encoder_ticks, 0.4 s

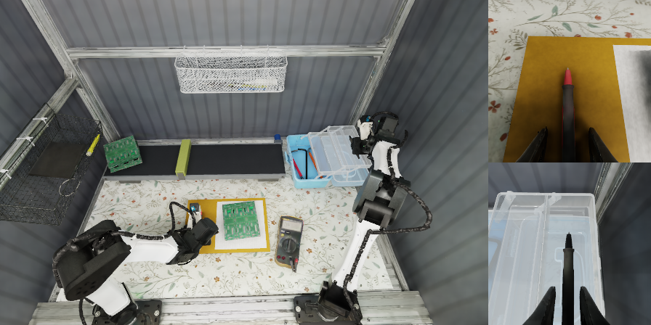R joints -28 134 120 -34 -19 -21, 569 -536 142, 70 1 -71, 1 -100 0, 21. L joints -51 95 34 3 -34 -43, 276 113 21, 70 2 -71, 3 -100 0, 37. Camera -118 -56 891, 63 -1 -78, -3 -100 -1
1731,3573,3412,1657,1832,1812,21,1466,3131,2429,2081,1658,1553,37

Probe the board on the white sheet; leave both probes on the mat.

1731,3567,3389,1682,1834,1819,21,1466,3131,2429,2081,1658,1553,38
